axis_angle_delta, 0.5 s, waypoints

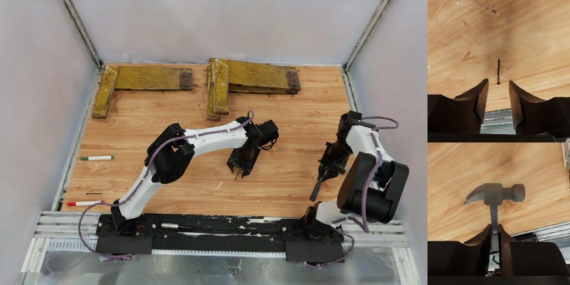R 177 -358 54, -2 0 -100, -49 -87 1, 10. L 200 -69 27, 7 -2 -100, -41 -91 -1, 32. Camera -179 6 934, 48 2 -88, 3 -100 -1

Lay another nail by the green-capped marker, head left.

right position: 0.0 0.0 0.0; rotation: -0.42 -0.42 -0.81 0.1; gripper: 0.0
left position: -0.1 0.0 -2.8; rotation: 0.62 0.39 -0.68 0.4; gripper: 3.2
